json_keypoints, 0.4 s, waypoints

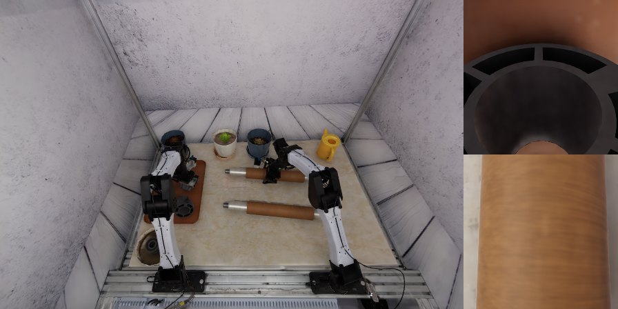R 488 -75 28, 7 52 -85, 99 -12 1, 83. L 426 338 57, 2 4 -100, -36 -93 -5, 87. Camera -123 50 924, 65 5 -76, 1 -100 -5
{"right": {"points": [480.1, -136.5, 130.1, 437.0, -68.5, 27.3, 539.3, -80.9, 27.9]}, "left": {"points": [423.7, 332.9, 176.9, 407.1, 287.8, 54.6, 445.3, 387.9, 59.5]}}

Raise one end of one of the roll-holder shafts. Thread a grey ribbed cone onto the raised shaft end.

{"right": {"points": [480.5, -136.6, 129.7, 436.9, -68.7, 27.1, 539.0, -81.0, 27.1]}, "left": {"points": [423.9, 332.8, 172.9, 405.9, 287.5, 50.9, 444.5, 387.4, 55.2]}}
